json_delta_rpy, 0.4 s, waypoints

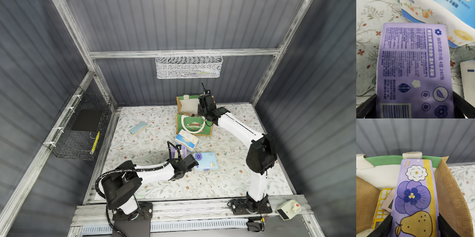R 516 -118 230, 80 -8 -59, -10 -100 1, 47. L 239 58 55, 59 -2 -81, -3 -100 1, 90. Camera -101 66 903, 62 -1 -78, -4 -100 -1

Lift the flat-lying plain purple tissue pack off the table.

{"right": {"position": {"x": -2.6, "y": 0.0, "z": 6.4}, "rotation": {"roll": 0.6, "pitch": -1.3, "yaw": 1.0}, "grip": 0.95}, "left": {"position": {"x": -2.8, "y": 0.6, "z": -14.6}, "rotation": {"roll": 0.8, "pitch": 1.4, "yaw": 0.1}}}
